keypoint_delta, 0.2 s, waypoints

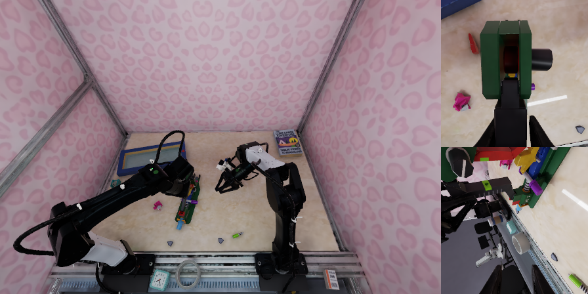R -16 731 371, -76 47 -44, 48 87 10, 32. L -176 717 364, 8 94 33, 98 -1 -20, 33. Camera 884, -1 77 64, 100 2 0

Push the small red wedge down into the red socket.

R500500500498496499502504500 L493487489498501499507502498
